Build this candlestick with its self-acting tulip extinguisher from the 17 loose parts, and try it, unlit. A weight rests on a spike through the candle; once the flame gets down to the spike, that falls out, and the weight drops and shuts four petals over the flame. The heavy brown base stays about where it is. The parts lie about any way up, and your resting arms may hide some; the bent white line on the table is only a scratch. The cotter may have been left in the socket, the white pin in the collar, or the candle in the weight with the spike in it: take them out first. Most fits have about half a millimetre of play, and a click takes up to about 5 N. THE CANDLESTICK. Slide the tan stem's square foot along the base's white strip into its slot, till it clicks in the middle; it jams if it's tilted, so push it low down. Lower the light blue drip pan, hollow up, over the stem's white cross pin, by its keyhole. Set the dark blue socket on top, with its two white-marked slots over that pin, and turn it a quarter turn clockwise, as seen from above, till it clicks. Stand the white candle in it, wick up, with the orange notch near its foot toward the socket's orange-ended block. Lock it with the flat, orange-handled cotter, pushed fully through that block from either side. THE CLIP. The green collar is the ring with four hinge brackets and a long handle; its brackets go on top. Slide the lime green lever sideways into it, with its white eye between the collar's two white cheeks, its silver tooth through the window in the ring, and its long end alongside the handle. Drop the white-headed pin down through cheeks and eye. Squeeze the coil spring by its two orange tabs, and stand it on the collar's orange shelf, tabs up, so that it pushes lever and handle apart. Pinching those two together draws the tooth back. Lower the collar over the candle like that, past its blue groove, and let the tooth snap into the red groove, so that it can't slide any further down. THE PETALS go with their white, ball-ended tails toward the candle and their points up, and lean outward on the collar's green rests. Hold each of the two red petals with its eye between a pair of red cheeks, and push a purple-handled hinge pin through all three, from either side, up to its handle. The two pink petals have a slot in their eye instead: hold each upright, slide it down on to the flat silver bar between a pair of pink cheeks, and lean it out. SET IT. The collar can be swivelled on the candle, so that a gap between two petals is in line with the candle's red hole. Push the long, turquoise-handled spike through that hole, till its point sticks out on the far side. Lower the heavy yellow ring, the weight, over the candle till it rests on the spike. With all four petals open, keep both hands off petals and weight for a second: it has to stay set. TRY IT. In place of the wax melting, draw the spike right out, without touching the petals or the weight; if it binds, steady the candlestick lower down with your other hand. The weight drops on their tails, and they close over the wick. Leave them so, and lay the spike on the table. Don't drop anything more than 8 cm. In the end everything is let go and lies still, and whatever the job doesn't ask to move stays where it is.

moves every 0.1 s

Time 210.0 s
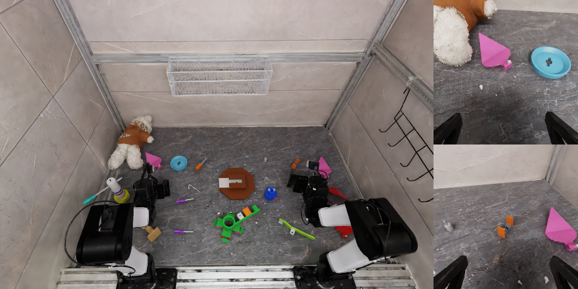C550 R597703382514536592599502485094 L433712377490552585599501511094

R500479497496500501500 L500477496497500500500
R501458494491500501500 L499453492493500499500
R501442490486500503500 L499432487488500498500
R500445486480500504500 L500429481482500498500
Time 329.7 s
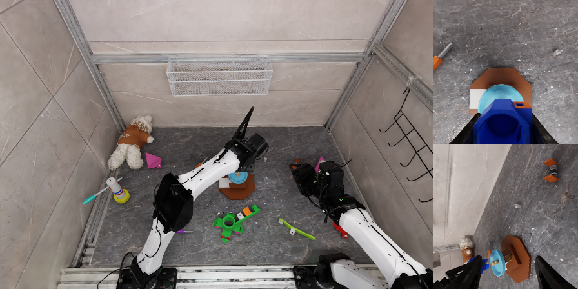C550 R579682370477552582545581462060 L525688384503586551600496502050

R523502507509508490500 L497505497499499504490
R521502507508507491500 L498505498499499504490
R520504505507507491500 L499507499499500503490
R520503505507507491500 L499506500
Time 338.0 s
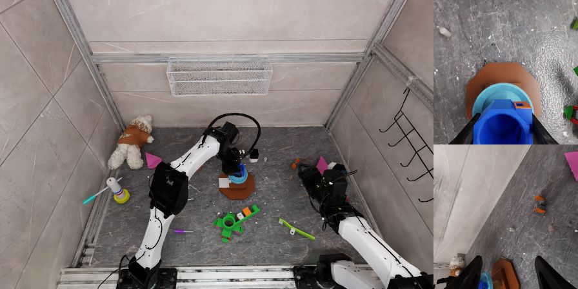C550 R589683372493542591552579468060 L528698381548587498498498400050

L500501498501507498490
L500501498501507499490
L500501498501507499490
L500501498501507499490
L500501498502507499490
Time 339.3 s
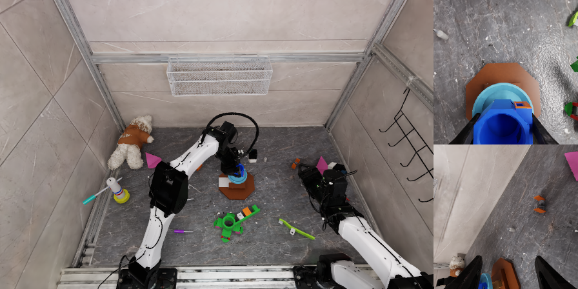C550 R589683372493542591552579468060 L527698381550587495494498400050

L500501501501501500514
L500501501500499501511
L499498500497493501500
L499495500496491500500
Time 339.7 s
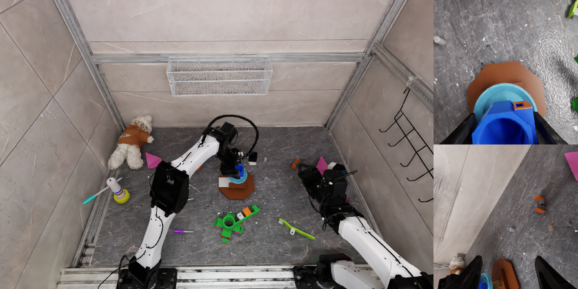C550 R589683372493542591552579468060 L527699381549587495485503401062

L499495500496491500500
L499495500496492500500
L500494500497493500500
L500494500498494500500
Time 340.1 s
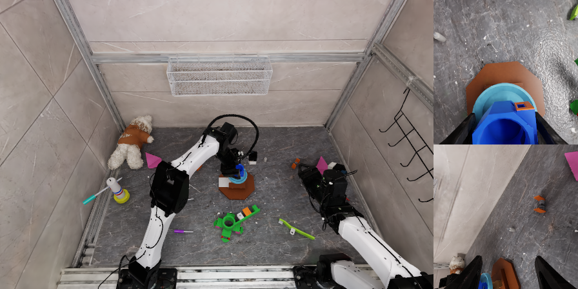C550 R589683372493542591552579468060 L527700381549587495489500401062

L500494500498496500500
L500494499
L500494499
L500494500
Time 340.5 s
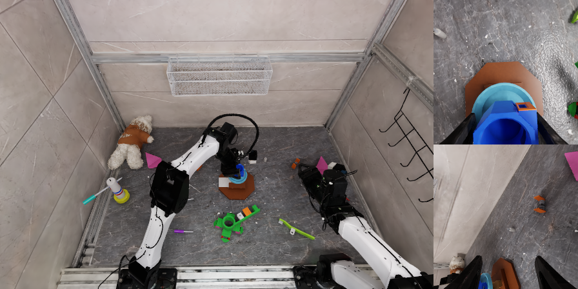C550 R589683372493542591552579468060 L527700381549587495493498400062

L501494500
L501494501
L501495501
L501496500
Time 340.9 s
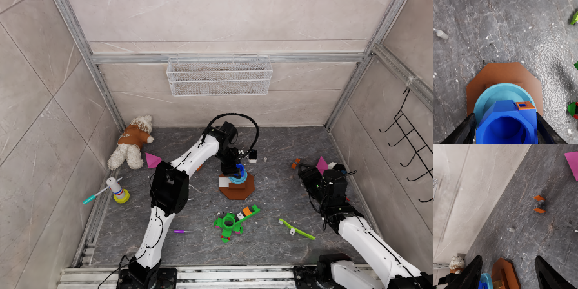C550 R589683372493542591552579468060 L527699381549587495493499400062

L500498500
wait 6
L496489500
L491480500
L481470499499496501500
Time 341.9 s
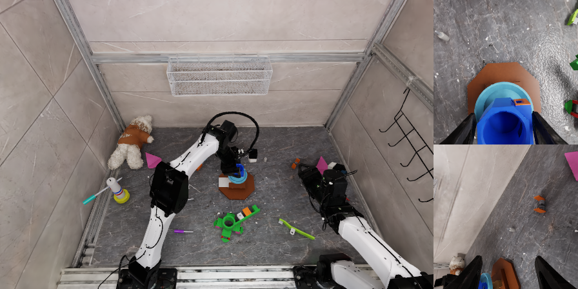C550 R589683372493542591552579468060 L527697381549587495492499400062

L473465497497492503500
L466475496494485506500
L464488496492479508500
L464502494489475510500
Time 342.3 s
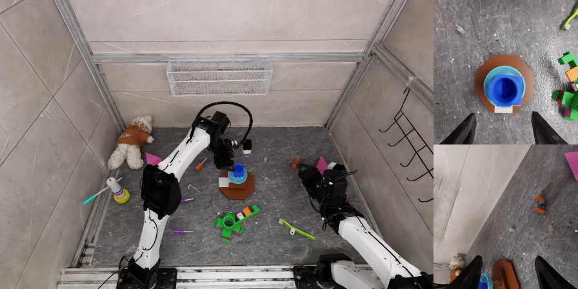C550 R589683372493542591552579468060 L518684381548588500504498400062

L465511493488473511500
L466515495488471512500
L465514497489470512500
L465511498490469511500
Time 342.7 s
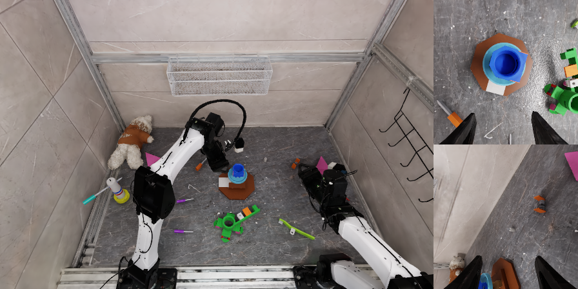C550 R589683372493542591552579468060 L509684379539592503528491405062

L464510498491469511500
L464510498491469510500
L464510497491469510500
L464511497492469510500
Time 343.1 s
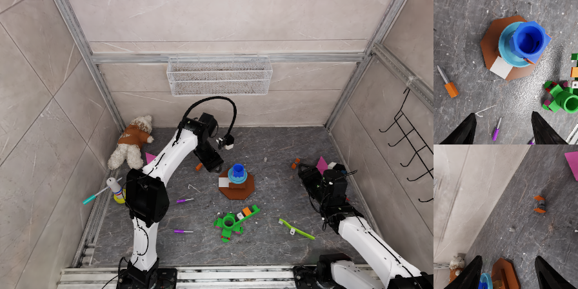C550 R589683372493542591552579468060 L500684378531595507554489416062

L463511496492469511500
L463511496493469511500
L463510496493469510500
L463511496493469510500
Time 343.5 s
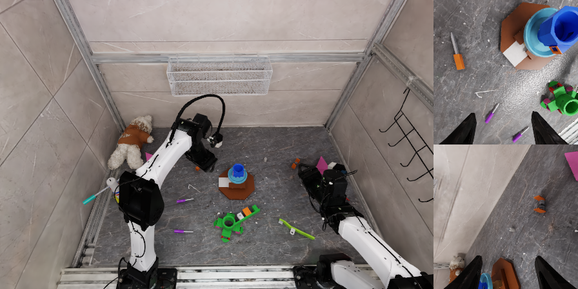C550 R589683372493542591552579468060 L492684377523597510573490432062

L462510496494469510500
L462511495494468511500
L462510494494468511500
L462510494495468511500
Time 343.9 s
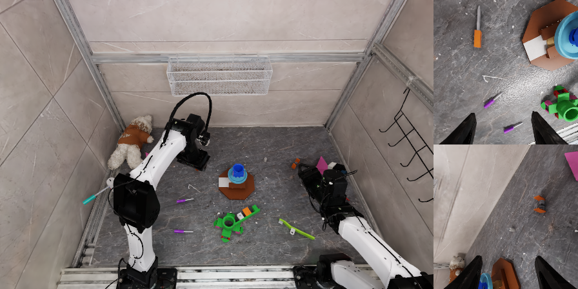C550 R589683372493542591552579468060 L481683376513599512590493458062

L461510494496468511500
L460510493496468511500
L460509494497468511500
L461509494497468511500
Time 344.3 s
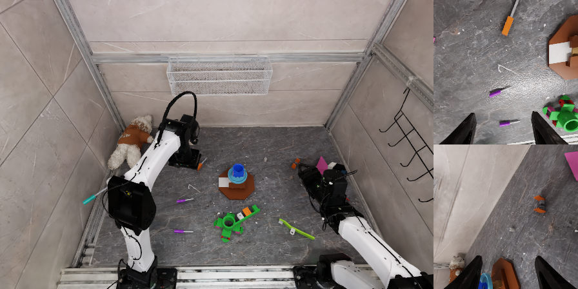C550 R589683372493542591552579468060 L472683375503599512599499485062

L461509493497469511500
L460509493498469511500
L459509492498469512500
L459508492499468512500
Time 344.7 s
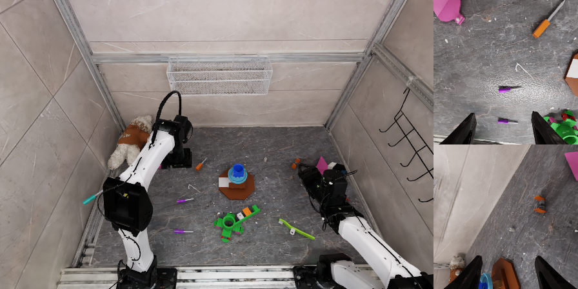C550 R589683372493542591552579468060 L462683374493599512599506512062

L460508492499469512500
L459508491500469512500
L459507491500469513500
L458507491500469513500
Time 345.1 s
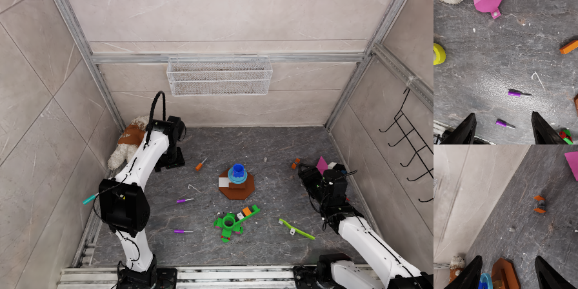C550 R589683372493542591552579468060 L453683373483598510591511539062

L459506491501469513500
L458506490501469513500
L458506489501469514500
L458506488502470514500
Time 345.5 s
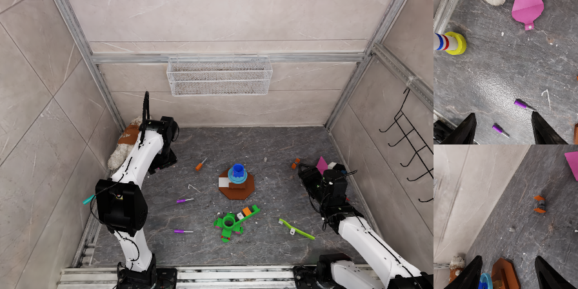C550 R589683372493542591552579468060 L443683372474596508576516563062

L458506488502470514500
L458505488502470515500
L458504489503470515500
L458504488503471516500
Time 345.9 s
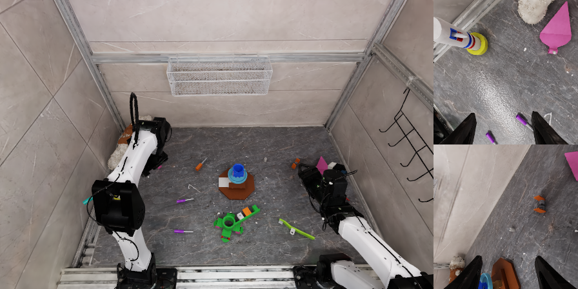C550 R589683372493542591552579468061 L433682371464593505554516582062

L458505488503471516500
L458506487503471516500
L457506487503472516500
L457506487503472516500
